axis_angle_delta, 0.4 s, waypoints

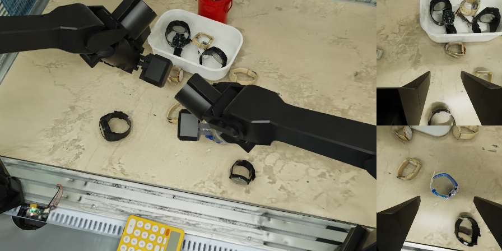R 221 -76 94, 43 7 -90, 14 -99 -1, 86. L 338 139 114, 46 -10 -88, -26 -96 -2, 50. Camera -102 -64 710, 45 9 -89, 19 -98 0

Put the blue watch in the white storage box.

right position: 0.0 -0.1 -0.1; rotation: -0.98 -0.15 -0.11 0.2; gripper: 8.6
left position: -14.8 5.8 -2.1; rotation: 0.02 0.12 -0.99 21.5; gripper: 5.1
